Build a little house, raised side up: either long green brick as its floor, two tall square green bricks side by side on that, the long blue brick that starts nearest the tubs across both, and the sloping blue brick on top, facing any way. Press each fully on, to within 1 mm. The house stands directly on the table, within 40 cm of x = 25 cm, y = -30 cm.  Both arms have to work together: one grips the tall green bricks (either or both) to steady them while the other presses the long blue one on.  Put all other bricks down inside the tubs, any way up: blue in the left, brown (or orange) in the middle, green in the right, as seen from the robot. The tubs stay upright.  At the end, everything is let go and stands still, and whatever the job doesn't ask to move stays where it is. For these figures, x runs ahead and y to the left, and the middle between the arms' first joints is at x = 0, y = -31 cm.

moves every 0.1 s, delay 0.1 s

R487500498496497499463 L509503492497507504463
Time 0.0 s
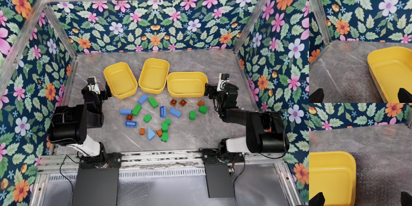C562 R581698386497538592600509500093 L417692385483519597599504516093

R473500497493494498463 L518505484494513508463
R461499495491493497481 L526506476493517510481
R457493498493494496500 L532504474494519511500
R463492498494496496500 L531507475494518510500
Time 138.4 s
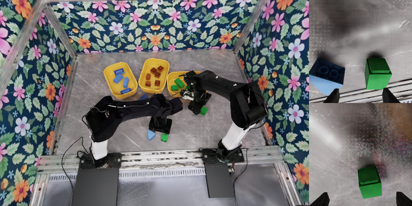C562 R560713356521598495559492580082 L505712320502598483597494475053

R514499500499488498500 L511502488492501502500
R512499500499490499500 L508502489493501502500
R512499499500491499500 L506502489493501502500
R512499499500491498500 L506501489493502502500
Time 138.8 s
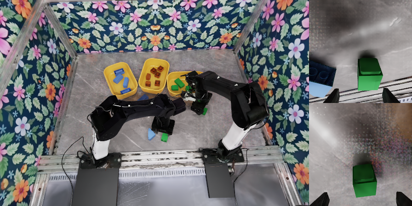C562 R563714356523597495551492586082 L508713319501598479596493474053

R512498499500490498500 L508502489492502502500
R511498499499490498500 L508502489492502502500
R509498499499493499500 L505501490493502502500
R507498499500495499500 L501500491494502502500
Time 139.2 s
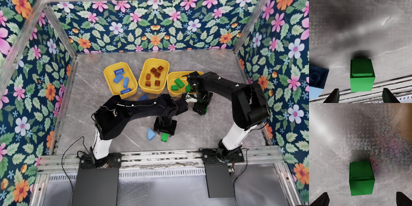C562 R566714356525597496544492590082 L510713318501597476596492474053

R506498498 L499499492495501502500
R505498498 L499500492496501502500
R504497498 L500500493496501502500
R504497498 L500500493496501502500
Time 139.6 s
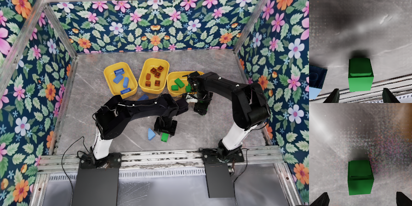C562 R566714356526597497541492591082 L511713317501597475596492473053

R503498498 L500500494496500502500
R503499498 L499500495497500502500
L499500497
hold
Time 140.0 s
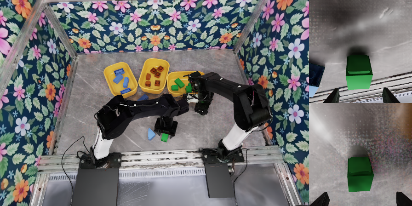C562 R567713356526597498540491591082 L511713316500596472596492473053

hold
hold
hold
R500500500500501500472 L499507500500501501500
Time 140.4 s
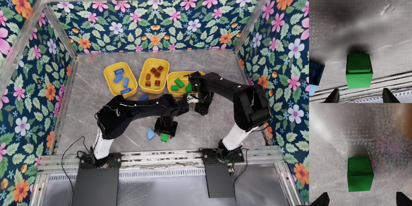C562 R567714356526597498540491591082 L511713316499596471596493473053

R500500500500500500472 L499514499499501503500
R500507499497501499485 L498519498498502505500
R500513499495502499500 L499521498498502505500
R500513499495502499500 L500513499499502502500
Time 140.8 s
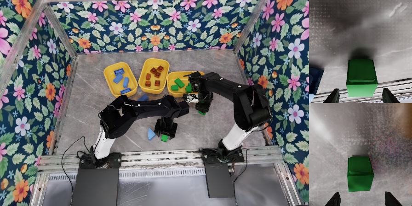C562 R567714356526597497540492591054 L510718315494595469596497472053

R501517499494503498500 L501509500500502501500
R500516500495503498500 L502507501500502501500
R499516500495503498500 L502509501
R499513501496503499500 L501508501
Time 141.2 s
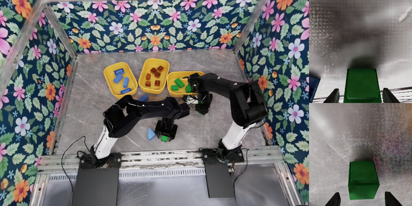C562 R568717355528596492541495591054 L510721314491594467596499471053

R499512501496503499500 L500505501
R499511502496503499500 L500503501
R499513502495503498500 L500502501
R498512503496503499500 L500502501
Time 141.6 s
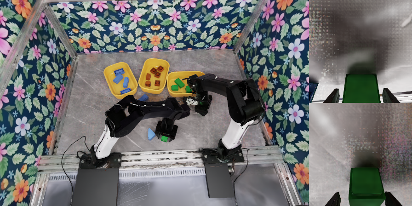C562 R569720354530595488542498591054 L510722314490594467596499470053

R498508504497502499500 L500502501
R498505503 L499502501
R497503504 L499502500
R497503503 L498502500
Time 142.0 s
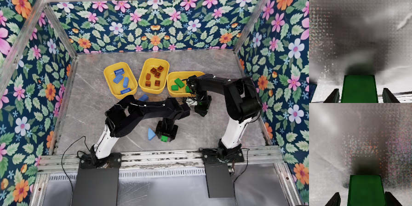C562 R569722354530594486543500590054 L510722314491594467595498470053

R497503503 L497502500
R498504503 L497501500
R498503501 L498501500
R499502499
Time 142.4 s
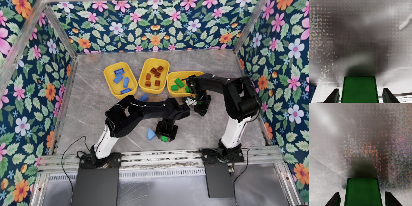C562 R568723355531594485543500590054 L510722314491594467595499470053

hold
hold
hold
R499500499500500500460 L499500500500500501460
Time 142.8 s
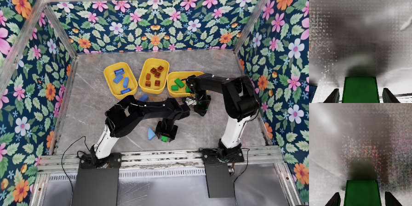C562 R568723355531594485544500590054 L510722314491594467595499470053

R500500499500500500460 L500499500500500501460
R500500499500500500465 L500500500500500501465
R501500499500500500470 L500499500499500500470
R500500499500500500470 L500499500499500500470
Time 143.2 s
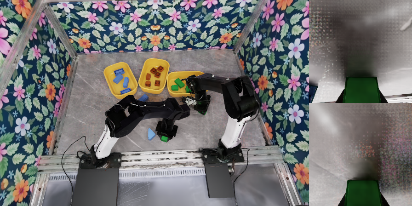C562 R568723355531594485544500590031 L510723314491594468595499470031

R500500499500500500470 L500499500499500500470
R500492499503499501490 L500488504501499497490
R500484500505499503490 L500477508502498494490
R496475500509498505490 L499470517506500488490
R492468500512496507490 L499464524509503483490
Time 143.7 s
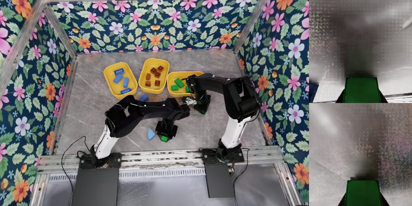C562 R568721356530595487544498590031 L510721315491594468595499469031

R488472498509495511490 L499467530513507480490
R485480498506493515490 L502475531516510478490
R482489497503492517490 L504482530517513478490
R481493498503492519490 L506483531518514477490
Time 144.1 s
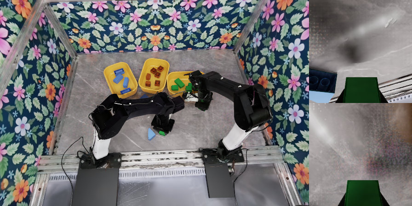C562 R565713356520598497542494591031 L507713321504597477592488463031

R479493501504492521490 L509482534519514476490
R478493504506492522490 L510480535521514475490
R476494505507492523490 L511480535521515475490
R475495506507492523490 L513479536522515474490
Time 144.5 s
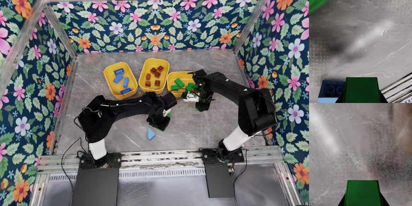C562 R561712355503600498538501593031 L505711327517598488584479450031

R475495507508492523490 L514478536522515473490
R474495508508492523490 L514477534522516473490
R474494508509491524490 L516474533522516472490
R474493508509491524490 L518472532522517471490
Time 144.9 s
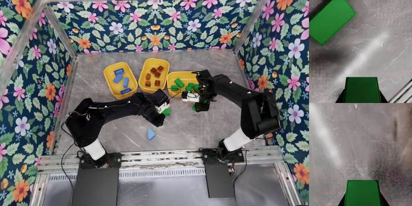C562 R556712355485599499533506594031 L503710334533594500573475436031

R475493508510491525490 L518471531522517471490
R475492508510491525490 L519470530523517470490
R475491509510492525490 L519469530524518470490
R475490510511492525490 L519467529524518469490
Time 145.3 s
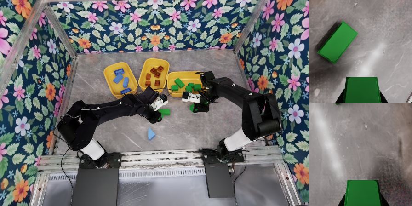C562 R552713354467594499527510596031 L502709340549587507559473424031

R475490510511491525490 L519465529525518469490
R475490509511491525490 L518463528526519469490
R476489509511491525490 L518462527526519469490
R477491507510491526490 L517462527527519469490
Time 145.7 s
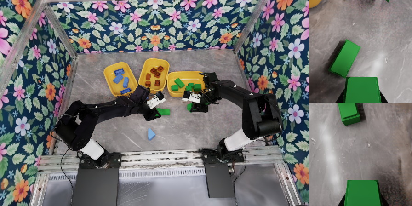C562 R547712355449586501520511597031 L502708346566575511543474414031

R478492506510492526490 L516468523527519469490
R478493506509492526490 L515476519526519470490
R479491506510491526490 L514481513526519471490
R479490507510491526490 L514480510528519470490
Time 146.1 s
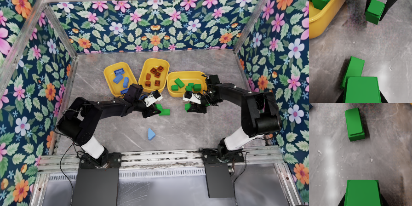C562 R543712355433574500513511598031 L503708351581558511527480406031

R481489505510492526490 L516480508526518473490
R482489504510492526490 L516481507524516476490
R484488504510492524490 L517481507521513481490
R485488504510493522490 L514482506517510485490
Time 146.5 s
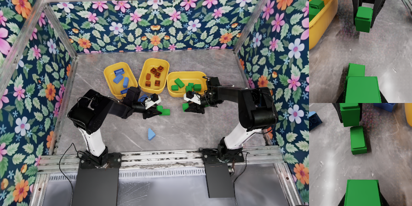C562 R539712356420560498506510599031 L506712352590544506512488401031

R487487503509494520490 L512482505514508489490
R490488502508495517490 L511481505512507490490
R492489501507496516490 L512481506511506491490
R492490501507496515490 L512483507511505491490
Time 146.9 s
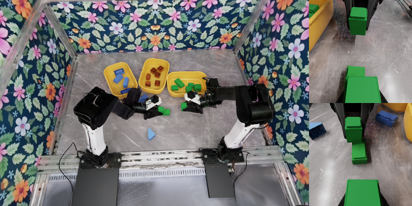C562 R536712356413549497501507600031 L507714352591541504508492401031

R492490500506496516490 L512484506510505492490
R492490500506496516490 L513485505510506492490
R494490500506496514490 L512483505509506492490
R496490500505497511490 L510483505509505492490
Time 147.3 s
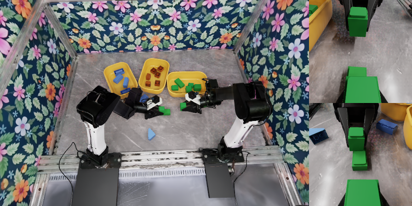C562 R535712357409541495498506600031 L508715353592540503506493400031

R497490500505498509490 L508483504508504493490
R497490501505499508490 L507483503508504493490
R497491501505499507490 L507483503508503493490
R498492500504499506490 L507483503508503493490
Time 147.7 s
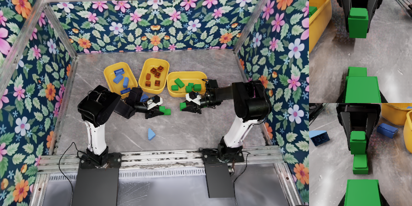C562 R534711357408538495496504600031 L509715353592539502505494400031

R498493500502499505490 L507484503507503494490
R499495499502499504490 L505486503506503495490
R499497499 L504489503505502496490
L502493502504501497490
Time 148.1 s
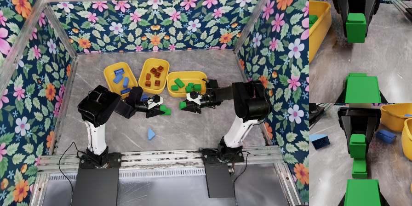C562 R534709357406534495495501600031 L510713354593536501502498400031

L501496501
hold
hold
hold
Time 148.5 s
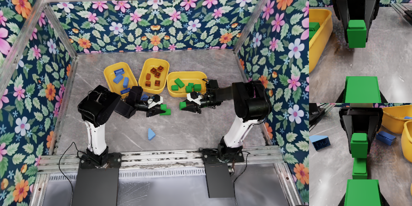C562 R534709357406533495495501600031 L511711354594533502501501400031

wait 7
L498504500
L497507500
L497509501
L496512501499498501490
L495514501
L495513502
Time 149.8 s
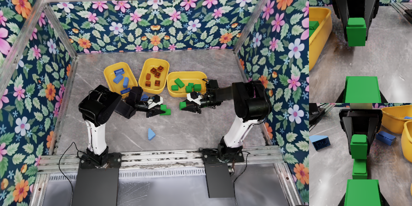C562 R534709357406533495495501600032 L511712354594534502501501400031

L496510503
L497507503
L497505503
L497505503
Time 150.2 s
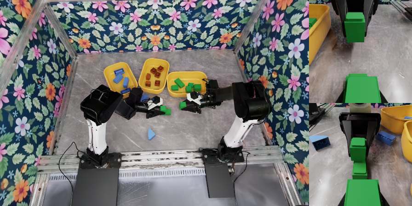C562 R534709357406533495495501600032 L511714354594534501501500400031

L497505502
L497505502
L497503502
L498502503
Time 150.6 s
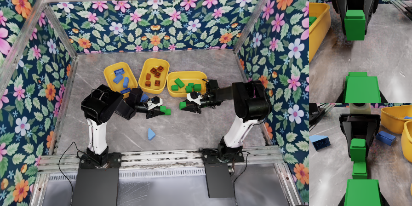C562 R534709357406533495495501600032 L510715354594534502502500400031

L499501502
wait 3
L500499502
L501499502
L500499503
L501499503
L501499502
L501499502
L501499502
L501499502
L501499502
L501499502
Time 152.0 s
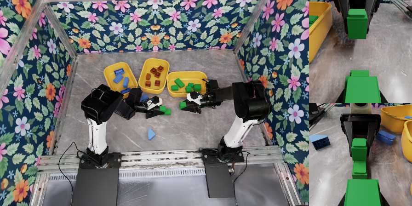C562 R534709357406533495495501600032 L510715354594534502503500400031

hold
hold
hold
hold
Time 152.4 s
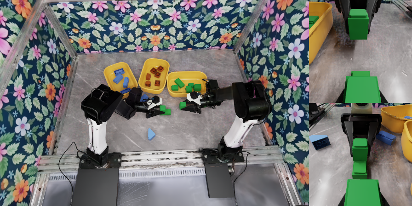C562 R534709357406533495495501600032 L510715355594534502503500400031

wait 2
L500501500
L500503500
L499504500
L499505500
L499503500
L499503500
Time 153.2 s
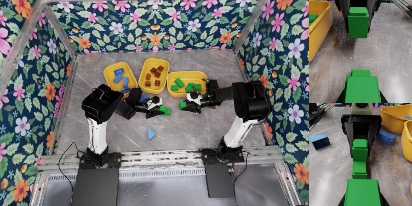C562 R534709357406533495495501600032 L510716355594534502503500400031

L499502499
L499502499
L499502499
L499502499
L499502499
L499502499
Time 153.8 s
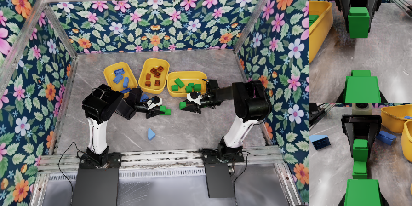C562 R534709357406533495495501600032 L510716355594534503503500400031

L499502499
L499502498
L499502498
L499502498
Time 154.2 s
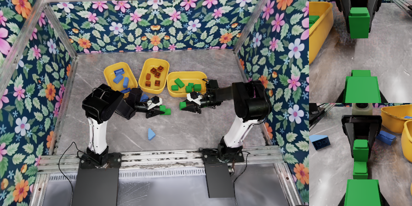C562 R534709357406533495495501600032 L510716355594534503503501400031

L499502498
L499504499498499501490
L498506499498499502490
L498508499498499502490
L498509499498499502490
L498509499498499502490
L498509499497499503490
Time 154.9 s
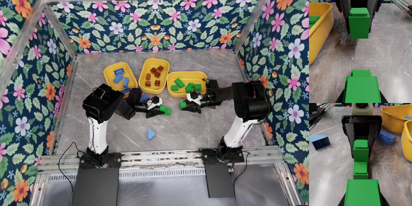C562 R534709357406533495495501600032 L510716355594533503503502400031

L498509498497499503490
L498509498497499503490
L498509498497499503490
L498509498497499503490
L498508498497499503490
L498505499497499502490
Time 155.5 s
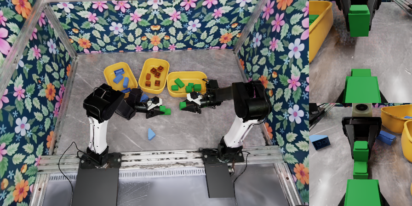C562 R534709357406533495495501600032 L510717355594534503503502400031

L498505499498499502490
L498505499498499502490
L498505499498499502490
L498505499498499502490
L498505499498499502490
L498505499498499502490
L498505499498499502490
L498505499498499502490
L498505499498499502490
R491499500500502500490 L499503499499500501490
R481499500500503501490 L500502500
R474498500501504501490 L500502500
R471493505503505501490 L500502500
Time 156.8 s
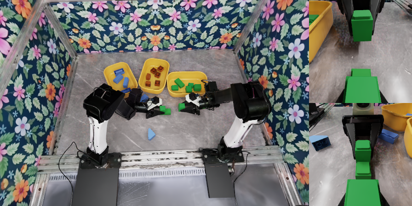C562 R532711355406533495496503600032 L510717355594534503503501400031

R473490512505507502490 L500503500
R475489515506508502490 L500502500
R482489514506507502490 L500502500
R485491514506505502490 L500502500
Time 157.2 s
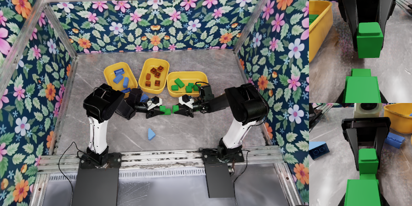C562 R523712353406533498499505600032 L510717355594534503502501400031

R488494512504504501490 L500502500
R488498508503502501490 L500502500
R490500506 L500502500
R492502505 L500502500
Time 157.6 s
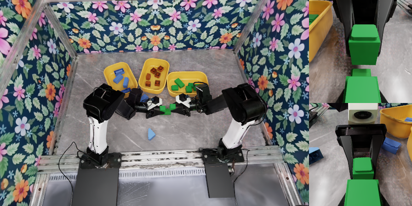C562 R519711355405532500501503600032 L510717355594534503502501400031

R494503506503501500490 L500502500
R495505505503500500490 L500502500
R495505505 L500502500
R496501505503500500490 L500502500
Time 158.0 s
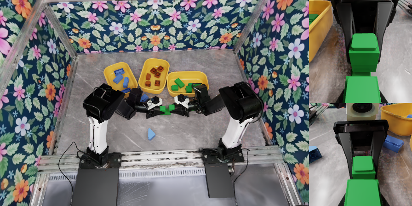C562 R518713354406533500501505600031 L510717355594534503502501400031

R496497506505500500490 L500502500
R496495507505500501490 L500502500
R496495507505500501490 L500502500
R496495507505500501490 L500502500
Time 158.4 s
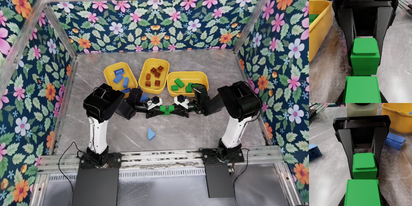C562 R518714354406533499501505600032 L510717355594534502502501400031

R496495506504500501490 L500502499
R498497505503500500490
R499498503 L500502499
hold
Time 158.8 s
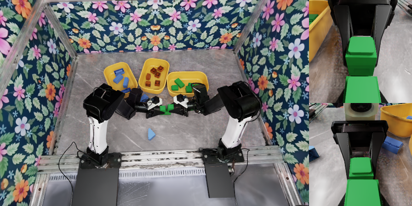C562 R517713356406533500501502600032 L510717355594534502502501400031

hold
L500502499
L500502499
hold
R499502499
R497503498500498500490 L500502499
R495504498
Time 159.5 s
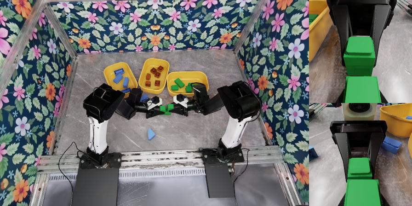C562 R517713356406533500501501600032 L510717355594534502502501400031

R495505498
R495505498500498500490
R495504499
R496502501 L500502499
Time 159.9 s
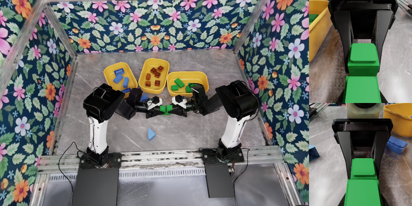C562 R515715355406533498499502600032 L510717355594534502502501400031

R498502501
R499500502
R499500502
hold
